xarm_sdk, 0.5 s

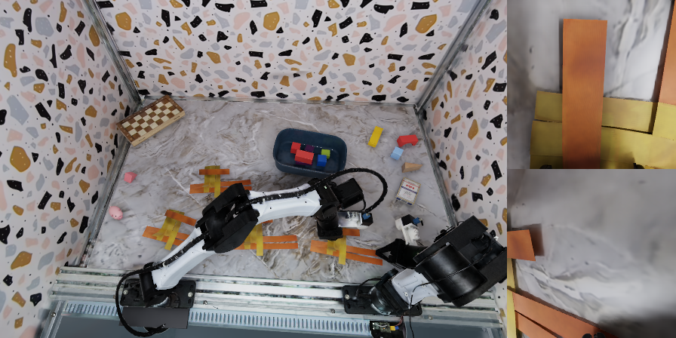R 131 -330 15, 32 54 -77, -12 -79 -60, 0. L 192 -194 23, -2 -32 -95, -100 1 2, 43. Camera -143 18 893, 54 3 -84, 3 -100 -2
right.set_servo_cartesian([130.9, -330.1, 15.2, -142.0, -11.0, -17.2])
right.set_gripper_position(0)
left.set_servo_cartesian([192.4, -194.0, 22.6, 178.8, -18.7, -90.4])
left.set_gripper_position(403)

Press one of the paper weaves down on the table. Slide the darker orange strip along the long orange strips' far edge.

right.set_servo_cartesian([129.3, -331.1, 6.9, -143.0, -11.6, -15.6])
left.set_servo_cartesian([197.0, -196.4, 13.0, 179.7, -18.9, -89.2])
left.set_gripper_position(401)
